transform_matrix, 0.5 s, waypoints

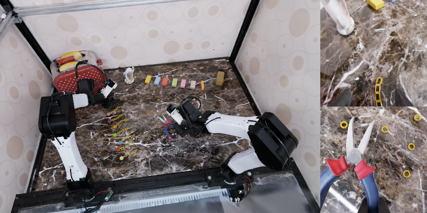R 253 -116 47, 42 31 -85, 65 -76 5, 13. L 481 205 38, 48 -61 -62, -81 -59 -4, 56. Camera -178 -2 859, 57 -4 -82, -11 -99 -2
right matrix: 0.632 0.649 0.424 0.253 0.572 -0.760 0.309 -0.116 0.522 0.047 -0.851 0.047; gripper: 0.013
left matrix: 0.340 -0.806 0.484 0.481 -0.525 -0.590 -0.614 0.205 0.780 -0.045 -0.624 0.038; gripper: 0.056

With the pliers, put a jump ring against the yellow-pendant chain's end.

right matrix: 0.478 0.814 0.329 0.261 0.708 -0.579 0.404 -0.096 0.520 0.039 -0.853 0.035; gripper: 0.000
left matrix: 0.340 -0.807 0.483 0.481 -0.525 -0.590 -0.614 0.205 0.780 -0.045 -0.624 0.038; gripper: 0.055
